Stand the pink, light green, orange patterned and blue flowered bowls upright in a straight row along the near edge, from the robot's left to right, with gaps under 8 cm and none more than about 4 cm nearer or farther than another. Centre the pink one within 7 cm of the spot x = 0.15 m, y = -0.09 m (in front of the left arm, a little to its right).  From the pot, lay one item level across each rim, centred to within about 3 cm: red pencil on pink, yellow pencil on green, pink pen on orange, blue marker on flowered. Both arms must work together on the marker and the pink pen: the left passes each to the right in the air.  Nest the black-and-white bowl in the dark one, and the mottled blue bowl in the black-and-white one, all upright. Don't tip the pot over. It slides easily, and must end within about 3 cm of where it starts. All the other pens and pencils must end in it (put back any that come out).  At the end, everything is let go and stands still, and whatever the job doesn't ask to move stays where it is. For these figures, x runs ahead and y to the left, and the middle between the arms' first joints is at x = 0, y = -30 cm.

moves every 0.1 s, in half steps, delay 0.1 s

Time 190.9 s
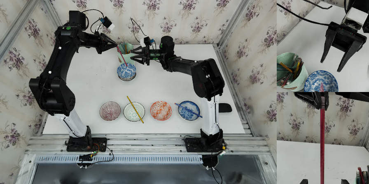C558 R485647398400500502502490600037 L471628396578551537543499410005

L502496501
hold
hold
hold
hold
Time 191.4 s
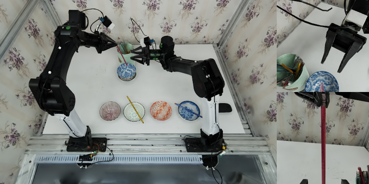C558 R485647398400500502502490600037 L471627396578551537543500410005

L502504501
L502504501
L502506501
L500506500
L500508500
L500508500
R477500501 L499508502
R460500500 L500506500
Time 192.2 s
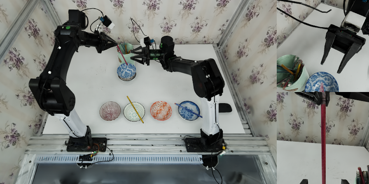C558 R485647398400500502502490600037 L471627396578550537543500409005

R459500502 L500504500
R457502508498502499495
R462506517497504500495
R466510522496506499500
R467512521496506499500
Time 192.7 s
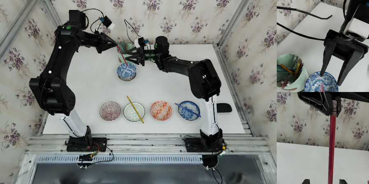C558 R478646395400500500500489599033 L471628396578551536543499409005

R479510519496506499500
R482506517496504499492
R484506518497504500492
R480506517497504500495
R478508516
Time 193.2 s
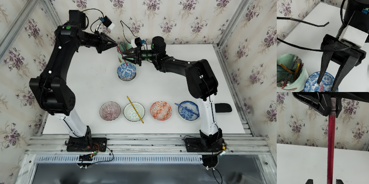C558 R474647396400500501501490599025 L471628396578551536543499409005

R479508515497504498493
R481506516497504498493
R487506518498504499479
R491506516498504499482
R492510511498500499495
